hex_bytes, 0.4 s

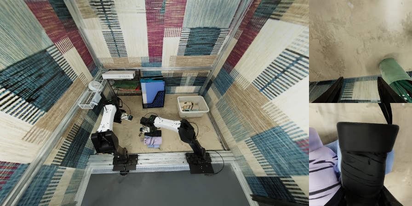R -17 835 311, 3 100 0, 5 0 100, 47. L -295 703 387, -2 100 6, -21 6 -98, 60. Camera 889, -1 78 63, 100 1 0

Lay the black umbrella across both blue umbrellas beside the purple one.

7FC7F98018008008009D4800800800800800800534
